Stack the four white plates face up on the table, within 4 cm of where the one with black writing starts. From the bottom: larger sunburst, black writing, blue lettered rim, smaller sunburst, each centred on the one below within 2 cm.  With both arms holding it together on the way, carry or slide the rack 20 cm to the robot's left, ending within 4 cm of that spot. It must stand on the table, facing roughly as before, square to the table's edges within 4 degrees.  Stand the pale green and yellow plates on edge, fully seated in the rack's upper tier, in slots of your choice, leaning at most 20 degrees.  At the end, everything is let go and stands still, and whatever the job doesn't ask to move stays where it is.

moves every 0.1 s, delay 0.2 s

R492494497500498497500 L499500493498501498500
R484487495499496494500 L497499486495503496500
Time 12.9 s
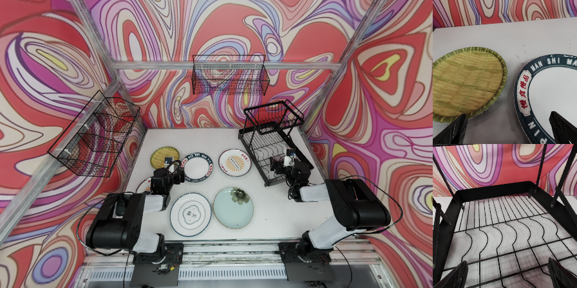C550 R585674371490528595599503509092 L442682359503545589600502496092

R473480490499494490500 L496500475492505492500
R466476487499492486500 L494500468489506490500
R476484489499494487500 L499506472489506491500
R477492488498494483500 L502512465485508489500
R475495487498493480500 L503516458481510487500
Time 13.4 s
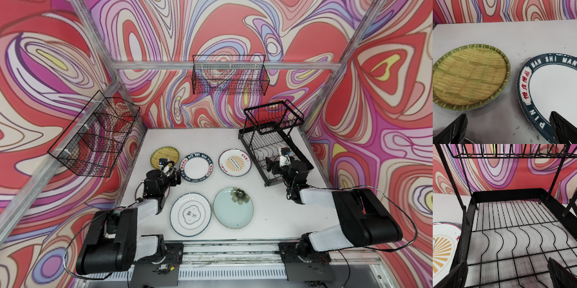C550 R575667368484529594598496518092 L439678354506547588600496495092

R478494489499494483500 L502514462484508489500
R478493490501493482460 L506512458484510487460
R480495491502493480460 L509513454482511485460
R484496493502494483460 L507510461485509487460
R482495492503492482478 L512506459485510485479
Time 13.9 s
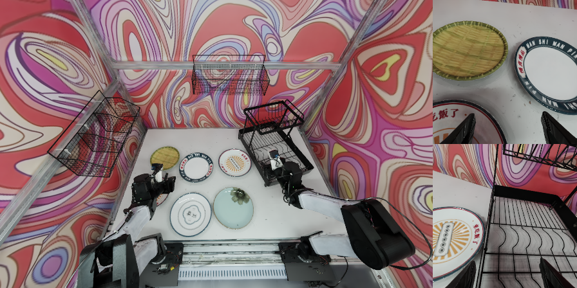C550 R565667362480534592593478529064 L436679342517558580598483492064

R483496493504492481488 L514503457484511483488
R486495495504493484500 L510499465488508486500
R485498494504491482500 L514499465488509485500
R486499493504490480500 L517501462487509483500
R483502491505488478500 L513501460485508480500
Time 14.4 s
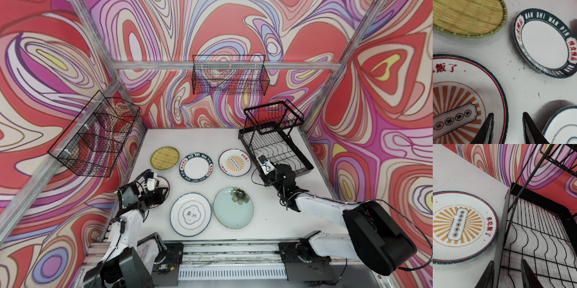C550 R557668358476538589582459540032 L435682328530567568594466492032

R483504490505486477500 L513501460484508479500
R486506491505486476500 L514501460484507478500
R487510490504486475500 L514500460484507477500
R488514489504485474500 L512497461484506477500
R489517488503485474500 L510494463484505477500
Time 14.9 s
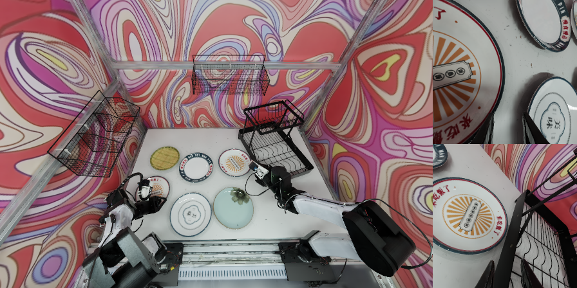C550 R550670355471541587561438549032 L434685315545572552585448499033

R491520487502485473500 L509492463484505478500
R490521486502485473500 L510491461483505478500
R491521485502485473500 L513493462483506478500
R492522485502485473500 L517494465484507478500
R493523486501485473500 L523500473488507481500
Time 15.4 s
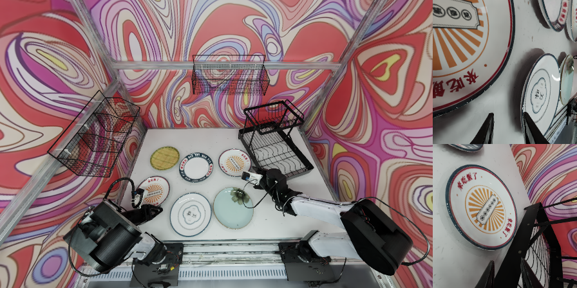C550 R545674351467546583531422555032 L432687303562569537571430511032

R493523487501485473500 L526504480491506484500
R496519490501489480500 L523501486494504488500
R495518494501489482500 L517497490496502492500
R495518496502490483500 L510494494497501494500
R494517497501491485500 L509493495497501495500
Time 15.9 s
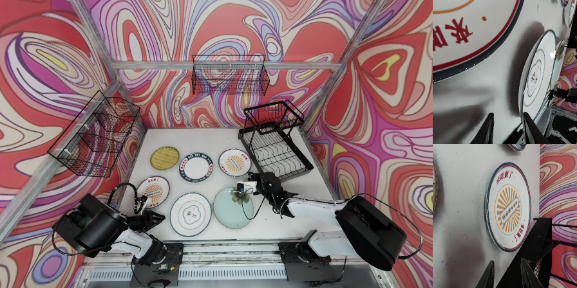C550 R542681346466553578498417556032 L437691296574562526560422517032

R494512500502493490500 L510492495497501494500
R495507504502496494500 L510492495497501494500
R494505507503497496500 L510492495497501494500
R494504507503498497500 L509492496498501494500
R493502509503498498500 L507493497498500495500
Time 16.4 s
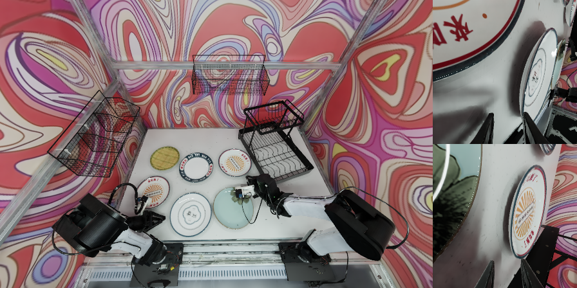C550 R541688344468559574481419556032 L437691296574562526560422517032

R492500509503498498500 L505496498499500497500
R492499509503498499500 L503498499
R493497508503498500500
R494495506503499500500
R495494506
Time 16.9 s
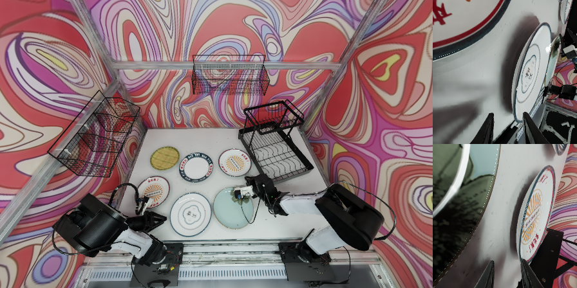C550 R540691345469560573477420556032 L439689295577559524556419518032

R495494505
R495495505
R496496504
R497498502
hold
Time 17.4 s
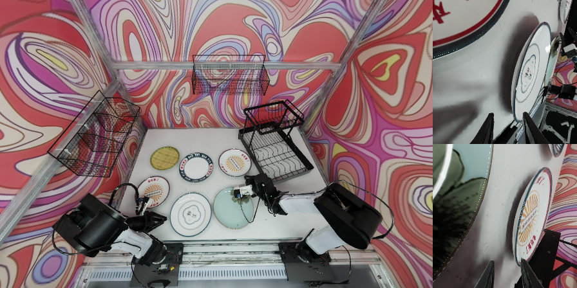C550 R539690347468559574477419554032 L439689295577559524556419518032

hold
hold
hold
L502505498
L505509495
L509509497
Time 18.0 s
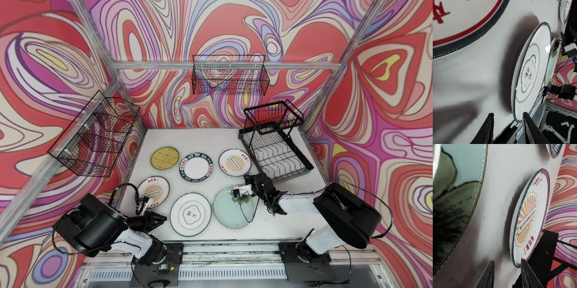C550 R539690347468558575477419553032 L440689295577559524556419518032

L510508501
R501505503 L509505505
R502510506 L509503508
R500512510 L509502509501497502500
R497509513 L509502510500496501500
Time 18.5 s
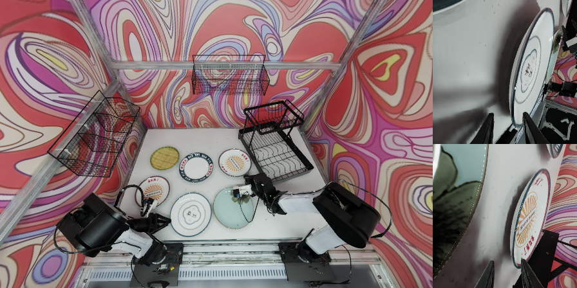C550 R539691347468559574476419554032 L445691293578558522556419517032

R495501517 L508502509500496500500
R495502515 L506501509500495501500
R496502513 L502501508500495501500
R496502512 L500501508500496501500
R497502509 L498501507500496500500
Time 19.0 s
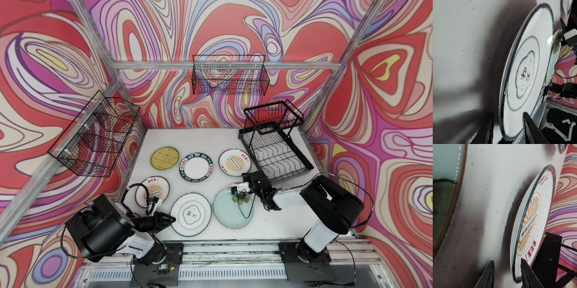C550 R537693353469558576477418553032 L449691294578559521557419516032

R498502508 L498501505500497500500
R499502504 L497501505500497500467
R501503502 L497501504500497501467
R502504499 L498500503500498500487
R503504498497499500500 L499498502
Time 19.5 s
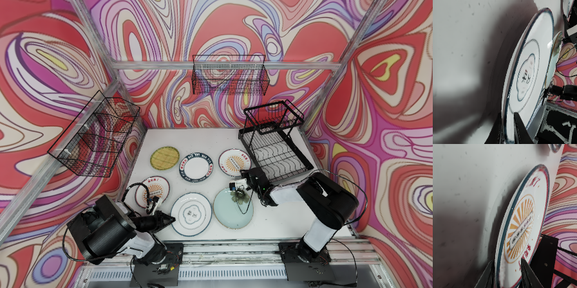C550 R535692357468556576477417552032 L449691295577559523557420517009

R503504498497499500467 L500497502
R503503498498499500467 L500497502
R502501499498499500487 L500491502
R501500500499499500495 L500485502
R501499499499500500495 L500474501
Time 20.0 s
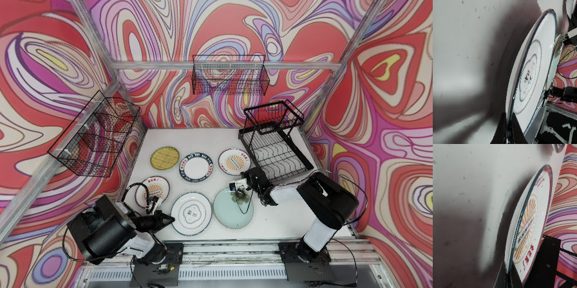C550 R535693357468558575477418553005 L449692296577560523557420518005

R501498499500500500495 L502465500
R501491499 L503457501498498495496
R501485499 L503453503496497493496
R500477499 L498456513496493491496
R499469502 L494460522496490491496
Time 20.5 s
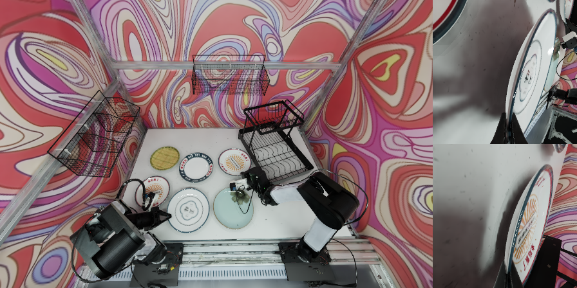C550 R536693356468559574476419554005 L446684298572564527563423514005

R498466504502500502495 L494466524497488490496
R492457503504499503495 L492466526499482489496
R486446503506499504495 L490465526501477488496
R474447496508497505495 L492464518501475489496
R463450489509495506495 L494464511503475491496
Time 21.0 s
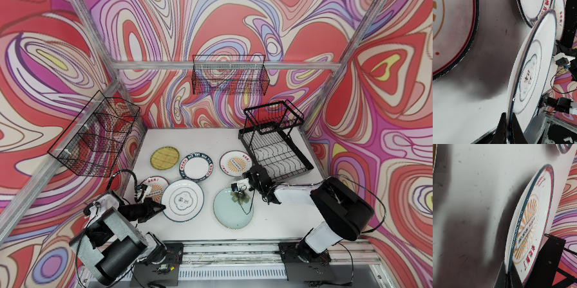C550 R537690353470566569472425560005 L440675305569565532560424523005

R459457485509495507495 L498466505503478491496
R461466482508496507495 L499467504503480491496
R464469484509498508495 L499468505503481491496
R463468485510498509495 L498468507503481493496
R470467493510500510495 L498472508504485494496
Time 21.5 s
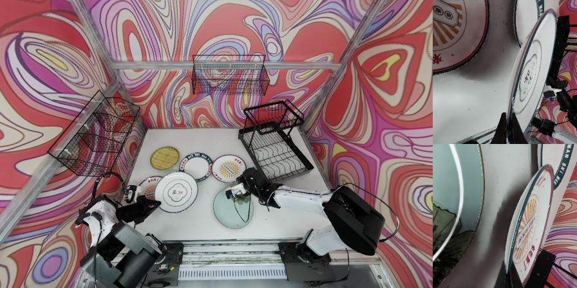C550 R526685342464569563463428558005 L437668307560564548550423539005

R468469489509499510495 L496471511505486494496
R466470485509498510495 L494470514506485494496
R462471479509496510495 L491468516507484495496
R468471486508497510495 L492470515508487496496
R470471487508499511495 L492473514508489497496
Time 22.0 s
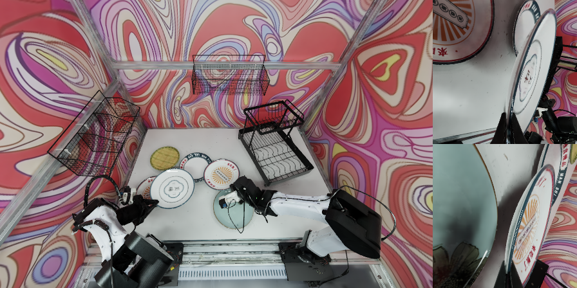C550 R517684333460568562459426554005 L436663307552564556541423549005

R469472485508500511495 L492475513508490497496
R465472480508499511495 L492475513509490499496
R468472485507499512495 L492476513510492500496
R469474486506500512495 L493478513510494500496
R468474486506500512495 L494480513510497500496
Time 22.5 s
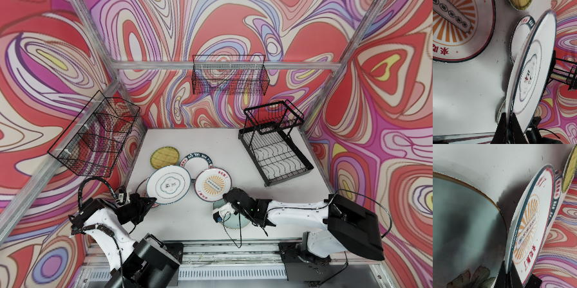C550 R507684320453567557453426548005 L435659308547564561533423555005

R465475480507500512495 L494481512511498501496
R467474484506500512495 L494481512511499502496
R467474484506500513495 L494481512511499502496
R467473483506501513495 L495483511511499502496
R464474478506500513495 L497487508508499501496
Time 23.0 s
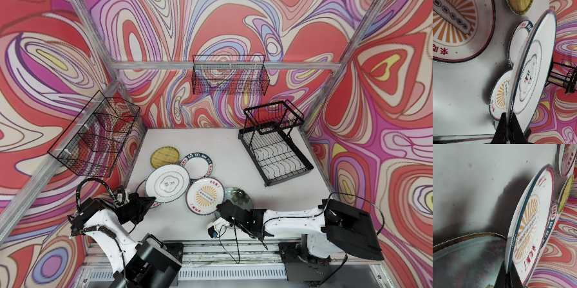C550 R500685308448568552448427544005 L434657309545563563531423556005

R467473483506501514495 L500493505505500500496
R469474485505501514495 L500496503
R472475489505503514495
R471474490505503515495
R470473489505503515495
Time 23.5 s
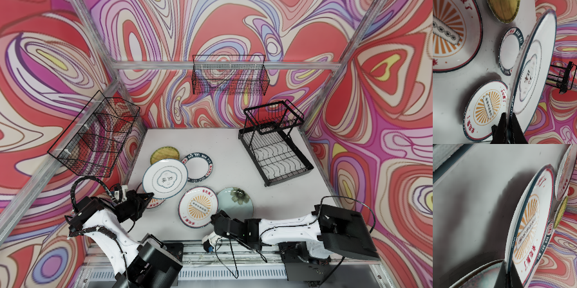C550 R494686297444568548444427539005 L433654311544558568531419550005

R472471493505503516495
R474473498505505516495
R476475501505505516495
R477476503504506516495
R477477502504505516495
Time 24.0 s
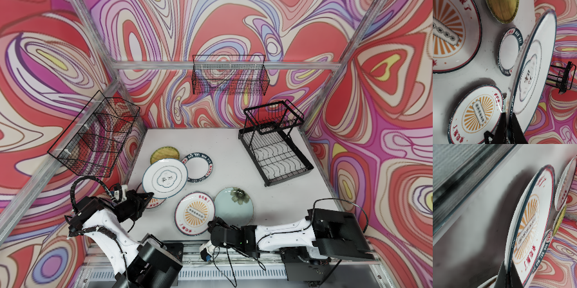C550 R490688291443567547443426536005 L433653312544558568531419549005

R477476502504505516495
R478477501504505516495
R479477501504505515495
R481477503503505515495
R482476504503505514495
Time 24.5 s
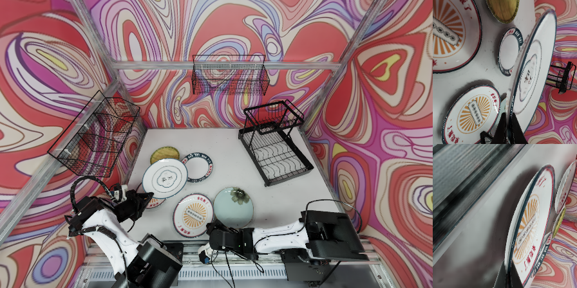C550 R489690290442566547444425536005 L433653312544558568531419549005

R483476505503505514495
R484475505503505513495
R484475505503505513495
R484475505503505513495
R484476505503504513495
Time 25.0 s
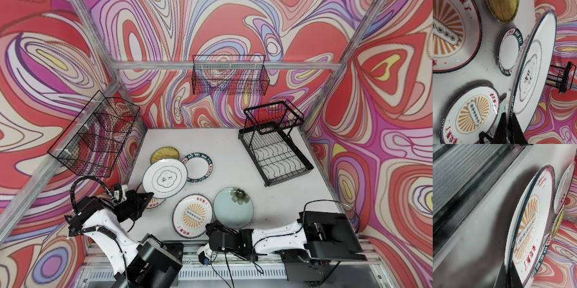C550 R488690289441566547445425536005 L433653312544558568531419549005

R485478504503503512495
R487482503502502510495
R491487502501501507495
R495493500500500503495
R499497499
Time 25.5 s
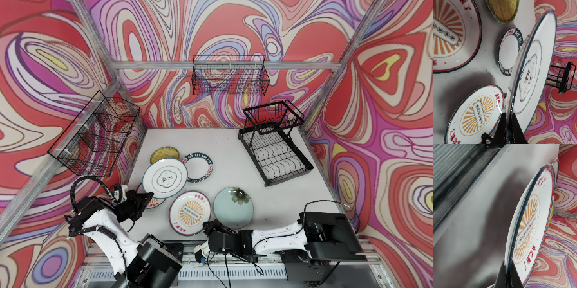C550 R485686291437558551453419535005 L433653312544558568531419549005

R501500499
hold
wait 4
R501511499499500500495
R500520498497500501495
R500525498497500501495
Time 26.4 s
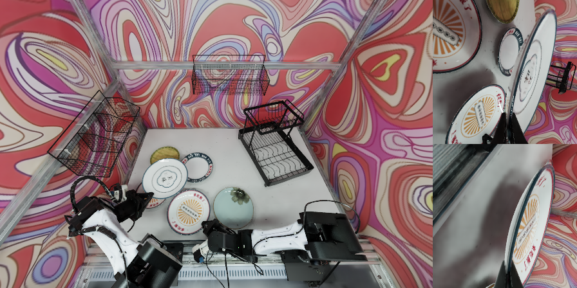C550 R484685291436557552455418535005 L433653312544558568531419549005

R502530498
R504528498
R505523499
R504517499
R504514499
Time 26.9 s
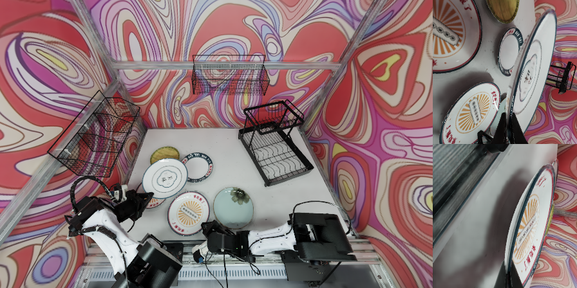C550 R483690291436557551456418536005 L433653312544558568531419549005

R504512499499499500514
R505513500499499499512
R506514500499499498509
R510519499499499494500
R515521496499499493500
